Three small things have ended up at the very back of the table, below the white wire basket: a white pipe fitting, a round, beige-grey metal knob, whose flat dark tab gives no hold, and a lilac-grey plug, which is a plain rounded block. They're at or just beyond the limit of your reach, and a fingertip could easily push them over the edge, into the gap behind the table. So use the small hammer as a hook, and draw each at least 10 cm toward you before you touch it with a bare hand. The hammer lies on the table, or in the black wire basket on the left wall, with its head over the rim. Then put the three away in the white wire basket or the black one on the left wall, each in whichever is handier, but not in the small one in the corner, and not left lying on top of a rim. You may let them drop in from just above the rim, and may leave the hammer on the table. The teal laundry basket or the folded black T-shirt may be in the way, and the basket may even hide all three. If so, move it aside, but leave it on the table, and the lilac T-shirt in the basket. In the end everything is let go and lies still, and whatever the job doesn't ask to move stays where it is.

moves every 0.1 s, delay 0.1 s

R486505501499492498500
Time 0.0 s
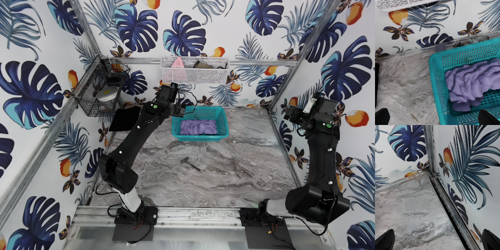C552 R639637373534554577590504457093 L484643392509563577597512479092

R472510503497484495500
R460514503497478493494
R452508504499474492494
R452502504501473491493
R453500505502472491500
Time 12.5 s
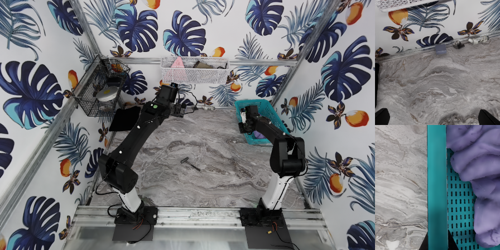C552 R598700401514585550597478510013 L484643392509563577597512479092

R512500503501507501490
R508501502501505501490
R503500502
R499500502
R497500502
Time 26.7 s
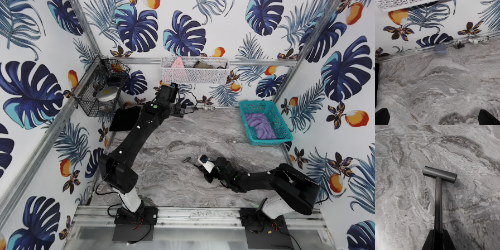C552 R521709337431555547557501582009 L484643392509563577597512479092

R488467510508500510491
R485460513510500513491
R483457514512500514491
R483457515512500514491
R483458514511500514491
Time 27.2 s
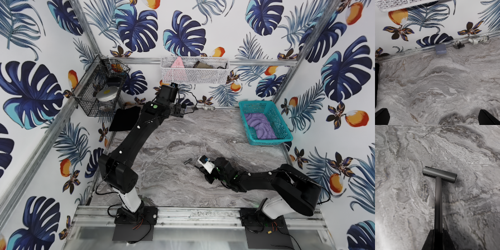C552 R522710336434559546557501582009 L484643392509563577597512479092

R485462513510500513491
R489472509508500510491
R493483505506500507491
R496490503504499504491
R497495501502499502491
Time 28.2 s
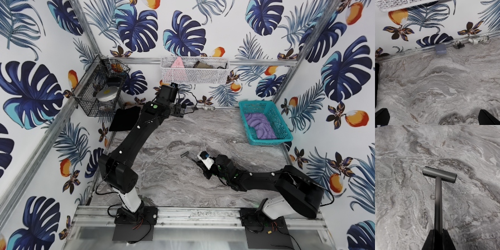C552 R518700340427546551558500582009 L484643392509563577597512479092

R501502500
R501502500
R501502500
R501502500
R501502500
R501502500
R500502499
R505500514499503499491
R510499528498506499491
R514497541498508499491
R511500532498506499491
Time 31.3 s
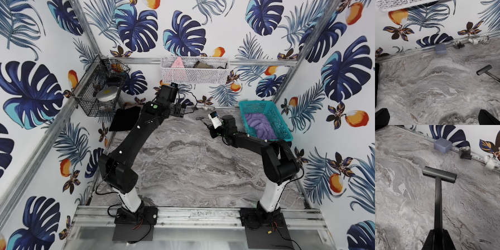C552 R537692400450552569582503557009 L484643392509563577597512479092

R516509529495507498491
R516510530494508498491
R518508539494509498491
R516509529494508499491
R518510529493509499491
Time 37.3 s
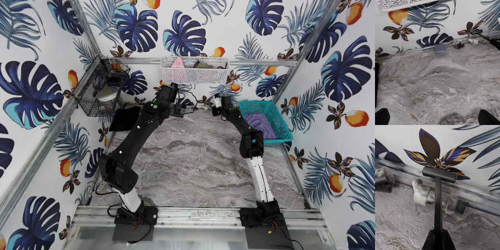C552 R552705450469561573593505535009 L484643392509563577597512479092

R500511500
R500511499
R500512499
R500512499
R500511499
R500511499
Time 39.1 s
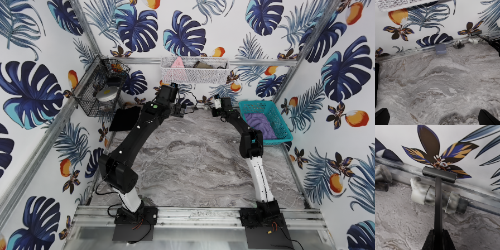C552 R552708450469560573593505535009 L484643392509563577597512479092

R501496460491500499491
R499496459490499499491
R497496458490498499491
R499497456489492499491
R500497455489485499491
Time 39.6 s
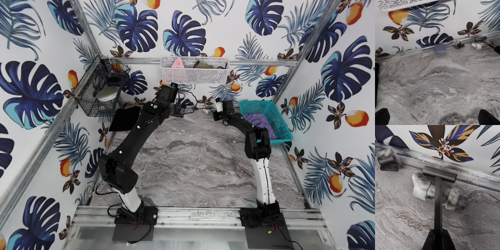C552 R553707439469564570593507535009 L484643392509563577597512479092

R502498453490480498491
R502499451492477498491
R504500452493477498491
R503500455494479499491
R501500460494481499491
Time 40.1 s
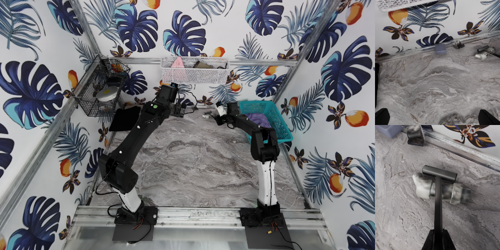C552 R554706427457567560584507553009 L484643392509563577597512479092

R499500467494486499491
R499500469494487500491
R499500469494488500491
R500499468493489500491
R501499469493490500491
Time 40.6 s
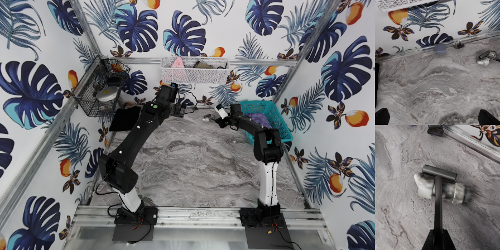C552 R554707421449567554576506565009 L484643392509563577597512479092

R501499470493490500491
R501499470493490500491
R501499471493491500491
R501499473493494500491
R500499476493496500491
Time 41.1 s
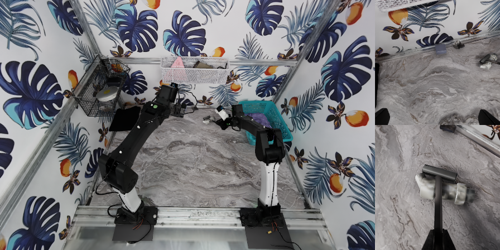C552 R554706418445568549570505571009 L484643392509563577597512479092

R500499478493497500491
R500499480493497500491
R500499480493497500491
R501499480493497500491
R501499482493498500491
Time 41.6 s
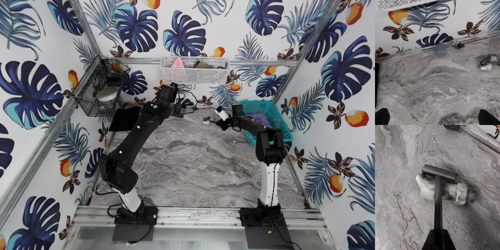C552 R554706416444568547569506572009 L484643392509563577597512479092

R501500487495499500491
R501501492496500500491
R501501496
R501502499
hold
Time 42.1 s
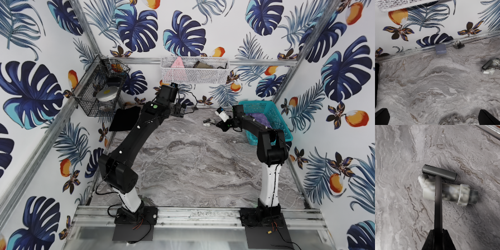C552 R554706412443570543567509573009 L484643392509563577597512479092

hold
hold
R501501502
R501500502
R501500502
R501501502
R501501502
R501501502
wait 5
R500485503
R499470504
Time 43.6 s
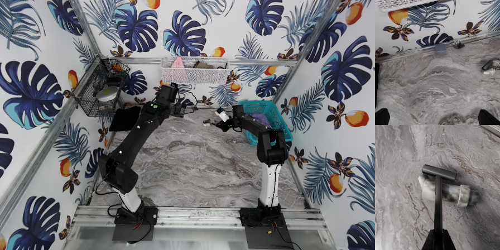C552 R554706412443571542567510573009 L484643392509563577597512479092

R499469504
R497458504503499502491
R496450502504498503491
R495439502505498503491
R495442504506498503491
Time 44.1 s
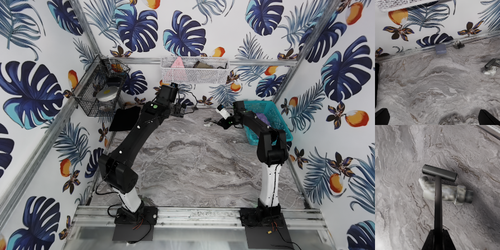C552 R555700412446574540569512571009 L484643392509563577597512479092

R494439498508501503491
R494440491508504503491
R492454485508509503491 L511509506500504499500
R492469483509512504491 L522518511500509499500
R488485483510514504491 L531527517500512498500
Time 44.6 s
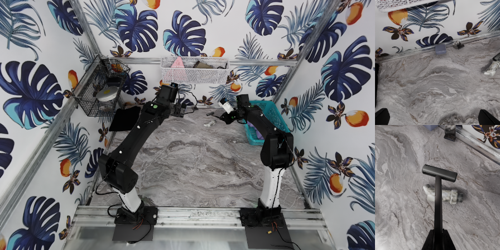C552 R557686409450574545574510566009 L485643392510563577597511478092

R488487496511510504491 L526525515499510499500
R489484502513511504491 L530526515500512499493
R490479504516513504491 L534524516501514498493
R490479497517515504491 L539526518502516497500
R489474501516511504491 L531522514501512498500
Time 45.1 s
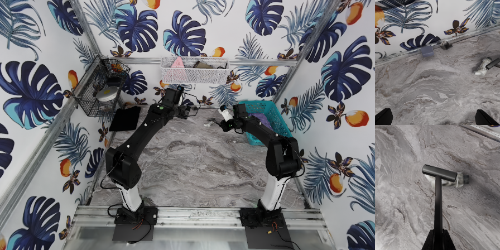C552 R556692400460575553584508553009 L493652398520564575594509467086

R489473503517512505491 L532524514501513498500
R491475504518514505491 L534523515501514498500
R492481496517516505491 L539527518502516497500
R491477501515511505491 L532522513501512498500
R491475503516512505491 L533519513502513498492
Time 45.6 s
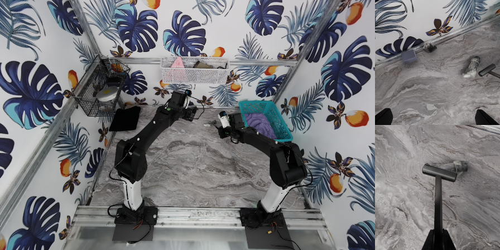C552 R554695393470572562592504539009 L503663403531564570589506454086

R492474503518514505491 L535515514503514497492
R492479496518516505491 L540517519504516496500
R491478499515512505491 L532513515503513497500
R493477502516513505491 L533514513503513497500
R494477503517515505491 L536513514503514496500
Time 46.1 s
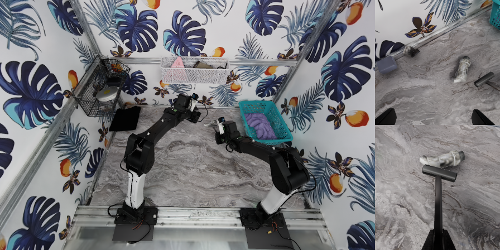C552 R553698387481569570597501526009 L513673408542564564582504443079

R494481498517517505491 L541515518504516495500
R493479500515513506491 L533513512503513497500
R495483502515513506491 L532518510502514497492
R497487501516514506491 L535517511502515497492
R496495497516515506491 L541518516503517496500
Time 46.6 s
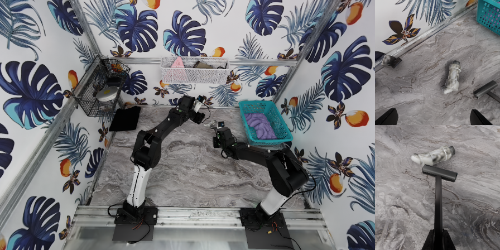C552 R552701383493564577599498510009 L523680414552563558574502433073

R493493499513511505491 L532516510502513497500
R495502503512510505491 L530522506501514498500
R497513505512510505491 L530523506501515497500
R497525502511510504491 L533523510502516497500
R496521501509508504491 L528524505500514498500
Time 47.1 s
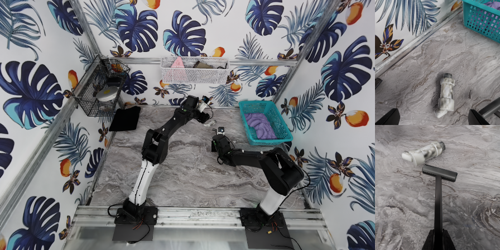C552 R552708380503559581600498498009 L533687420562559552564501423071

R494508505510505505491 L520528499499510499500
R493495510511504506491 L514527495498507500500
R494495509510503505491 L511525495499506500500
R494499507508502504491 L511526497499505500500
R495499505507501503491 L509527497499504500500
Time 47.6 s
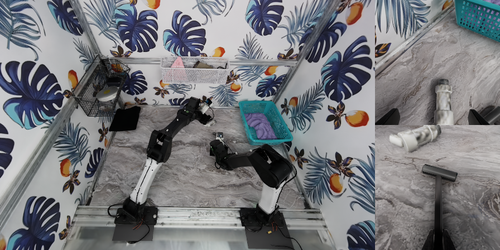C552 R553716379506557582600499493009 L538693422566558548558501418071

R494498505507501503491 L509527497499504500500
R495499503506500503491 L509524496499503500500
R495500503506500502491 L509523497500503500500
R495501502505500502491 L509523496499503500500
R495502502504500502491 L508524497499503500500
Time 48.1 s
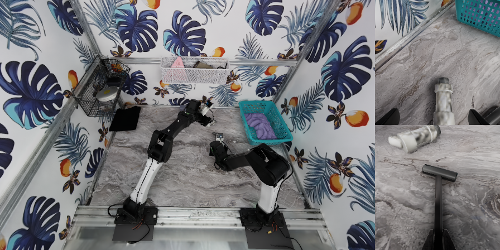C552 R552717380506555584600500492009 L539697422567558547557501418071

R495501501503500501491 L507522497499503500500
R496501500503500501491 L506520496499503500500
R496501500 L506517496499503500500
R496501500 L506515496499503500500
R496501500 L506514496499503500500
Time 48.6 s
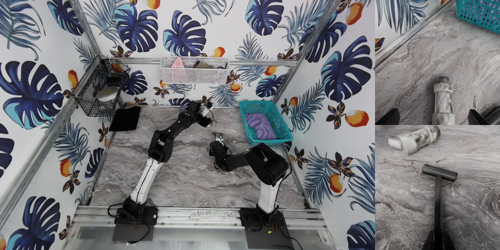C552 R552717380507554584600501492009 L539700422567557547557501418071

R496501500 L506514496499503500500
R496500500 L505513496498503500500
R497500500 L504510496
R498499499 L502505498
hold
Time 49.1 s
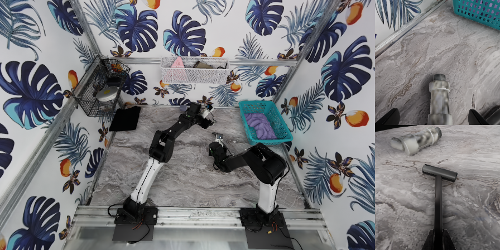C552 R551717380507552585600501492009 L541704421568558545555499417071

L500496500
L499496500
L499497501
L499496501
L499496501
L499497501
L499497501
L499497501
L499497501
L499497501
L500497501
L500497501
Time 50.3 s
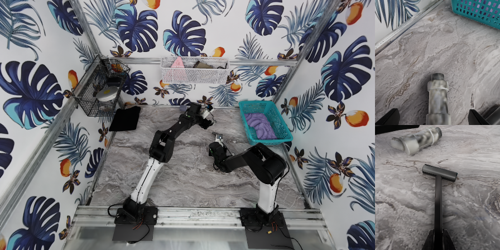C552 R551717380506552585600502492009 L541704421568558544555499416071

L499497501
L499499500
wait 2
R500500500500499500519 L506513502
R500500500500499500519 L512527505
R500500500500500500516 L516535507
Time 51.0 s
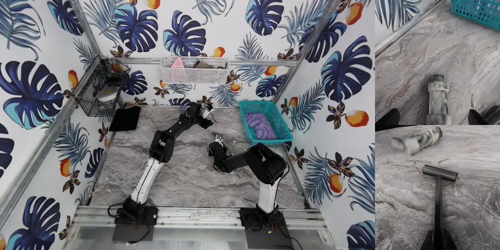C552 R551717380506552585600502492019 L541704422569558544555499416071

R501484499 L515541506
R501469497 L512539503
R501457495 L509529504
R505455493 L506515505
R510459492499501498500 L505506505502498499500
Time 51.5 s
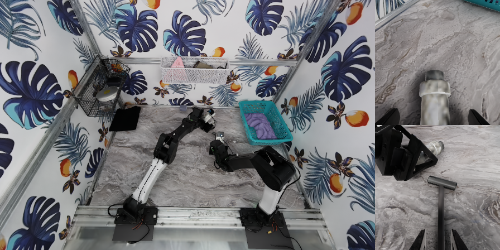C552 R551707379504550586600504493027 L545716423569559542553498415071

R513465491497500497500 L504503503
R523472491497499496500 L504503503
R531477490497497496500 L504504502
R537482490497496495500 L503505502
R541488487497495494500 L503505501
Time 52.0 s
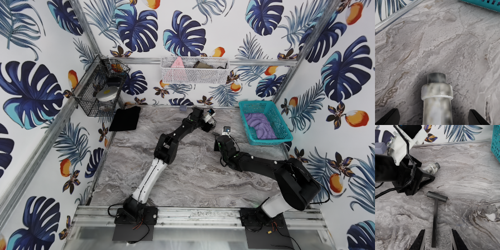C552 R556691375501549587600506495027 L546716424569558544554500416071

R539490486496493494500 L501506501
R537490486496493495500 L500505501
R535488487497492495500 L500503501
R534489487497491495500
R533491486496491495500 L500498500
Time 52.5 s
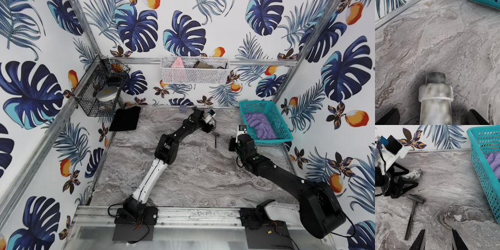C552 R573682371499547588600505499027 L546718424568558544555499416071

R533492486495491495500 L500498500
R531492485495490495500
R528493486495490495500
R517496489496491496500
R512494492497491497500
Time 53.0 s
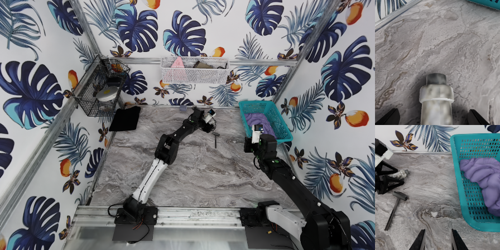C552 R589676366496548587600502503027 L546718424568558545555500416071

R511492494498492498500
R514488496499493498500
R511485497500494498500
R508486498500494499500
R506488499500495499500
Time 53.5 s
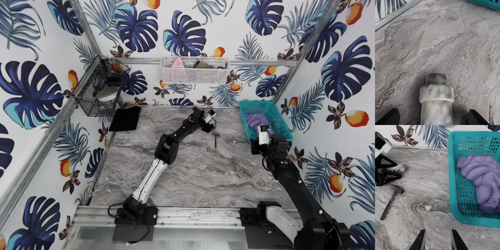C552 R594674363492551586600501509027 L546718424568558545555500416071

R507490499500496499500
R506489499501496499500
R507488499501497499500
R507488500502497498500
R505489501502497498500
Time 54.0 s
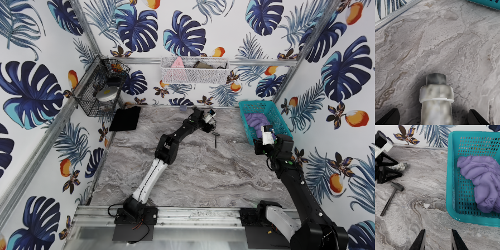C552 R597673362489551585599501512027 L546718424568558545555500416071

R503491502
R501491502
R502491502
R502491503
R502491503
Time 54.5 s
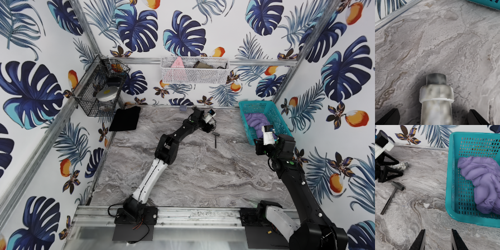C552 R597672361488551585599501514027 L546718424568558545555500416071

R502492503
R502497501
hold
R500503500
R500502500
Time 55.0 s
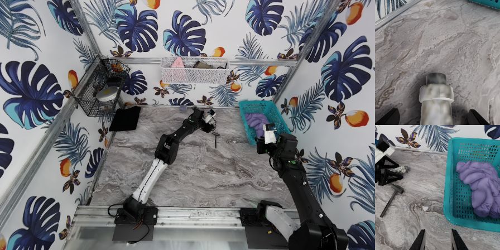C552 R598670362488550586599499514027 L546718424568558544555499416071

hold
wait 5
L500499500500500500460
L500499500500500500460
L500499500500500500460
L500499500501500500463
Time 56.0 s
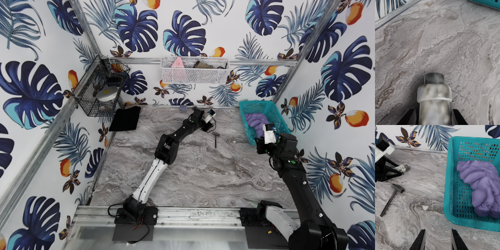C552 R598670362488550586599499514027 L546718424568558544555499416037

L500499500501500500464
L500499500501500500464
hold
hold
L496476494
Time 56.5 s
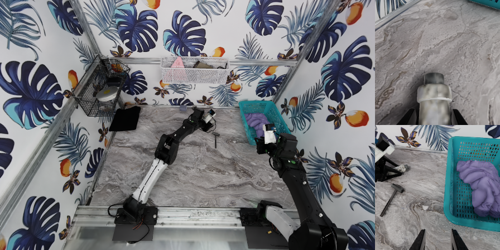C552 R598670362488550586599499514027 L546718424568558544555499416037

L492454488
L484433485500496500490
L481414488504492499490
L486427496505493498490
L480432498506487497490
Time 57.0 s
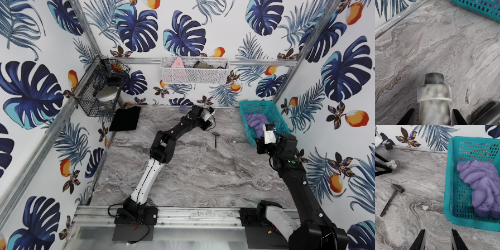C552 R598670362488550586599499514027 L542704418566561545557499418036

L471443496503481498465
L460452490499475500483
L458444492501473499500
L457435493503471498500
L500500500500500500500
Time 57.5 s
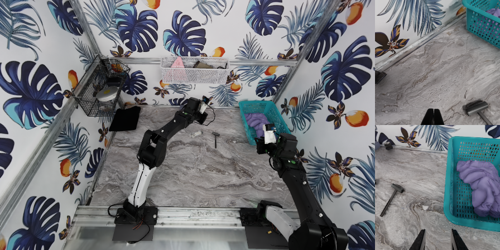C552 R598670362488550586599499514027 L531680414555557561574502432000

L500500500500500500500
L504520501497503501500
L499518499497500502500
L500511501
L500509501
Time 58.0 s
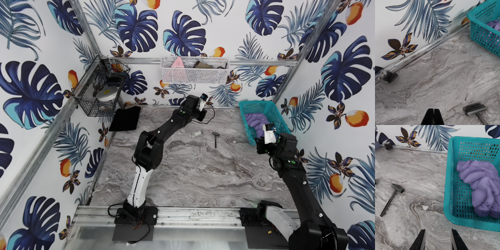C552 R598670362488550586599499514027 L529675414554555564576502435000

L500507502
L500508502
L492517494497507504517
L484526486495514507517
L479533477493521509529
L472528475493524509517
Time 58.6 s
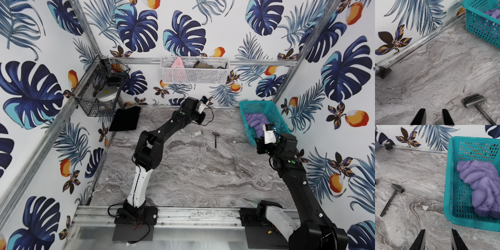C552 R598670362488550586599499514027 L528682411556560557571502429020

L472519473495526508526
L476514469496528507518
L481513468495529507526
L484514469495529507517
L490507477496522505509
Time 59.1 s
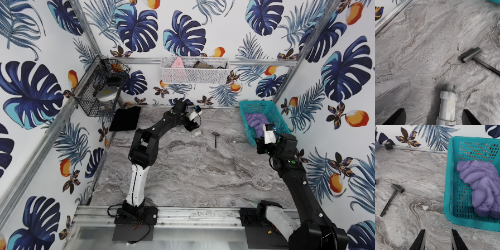C552 R598670362488550586599499514027 L516694403562571535548501412062

L495511484498514502500
L498520489497508500500
L498527490496505500500
L497526494497503500500
L498522498
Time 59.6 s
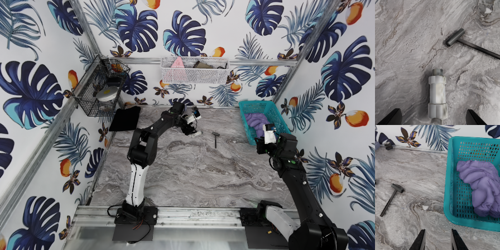C552 R598670362488550586599499514027 L514698398563573525535501406066

L498520499
L498519499
L497519499
L497518500
L497519499
